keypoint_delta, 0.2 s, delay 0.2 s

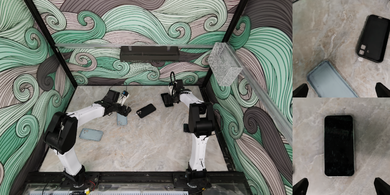R 193 800 656, -12 85 51, 98 0 22, 93. L -146 770 561, 35 76 55, 84 0 -54, 93. Camera 883, 0 76 65, 100 0 0

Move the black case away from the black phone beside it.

R499502501500500497500500498 L549500522498514446529514484
